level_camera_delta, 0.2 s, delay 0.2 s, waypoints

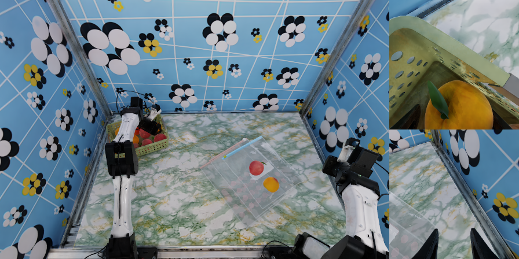R 532 695 398, 34 66 67, 89 0 -45, 39. L -229 849 713, 30 87 40, 83 -3 -55, 79. Camera 884, -1 77 64, 100 1 0

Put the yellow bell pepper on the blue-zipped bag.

R500500500500500500499 L502501506503501501501
